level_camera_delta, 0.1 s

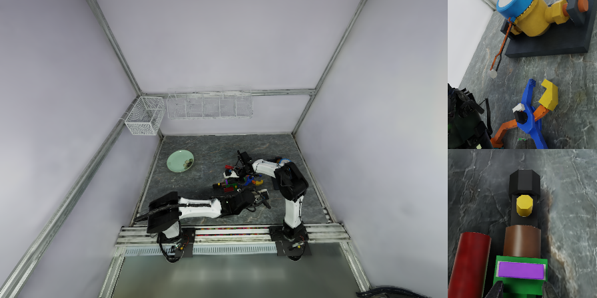R 28 845 402, -71 68 -17, -25 -2 97, 28. L 152 728 304, 59 43 68, 32 65 -69, 0. Camera 889, -1 78 62, 100 1 0

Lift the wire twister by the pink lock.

R472505496500501498501 L500500500500500500500
